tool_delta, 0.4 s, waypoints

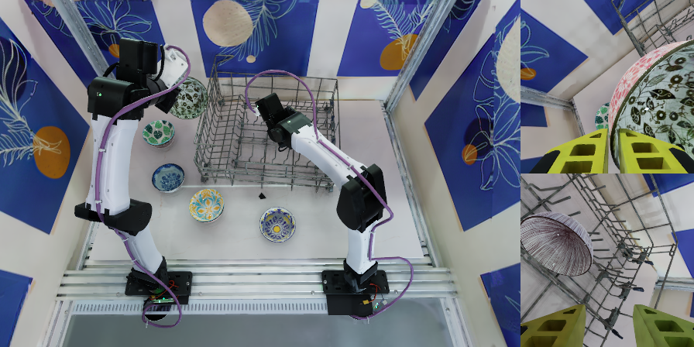R 85 724 630, 22 61 76, 58 -71 40, 30. L -247 520 567, -1 62 79, 79 49 -38, 4. Camera 960, -1 86 51, 100 1 0

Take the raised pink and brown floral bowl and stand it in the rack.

R515486447527524523501 L566523496518526482496
